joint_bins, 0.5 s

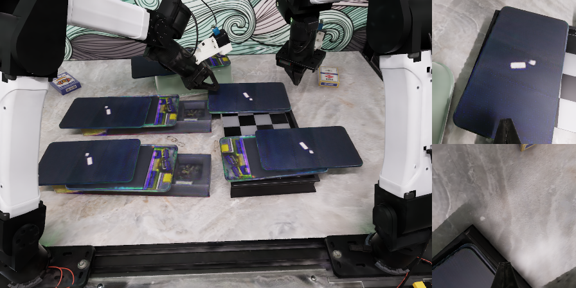R joints 12 120 98 -58 10 50, 439 -237 83, 21 -13 -97, -62 -78 -3, 0. L joints -28 123 92 -26 29 36, 419 -20 88, 18 -66 -73, -96 -28 2, 0. Camera -218 -13 508, 71 -1 -70, -3 -100 -2

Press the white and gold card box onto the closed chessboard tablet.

107 154 167 123 120 87 0 128 128 128 128 128 128 0
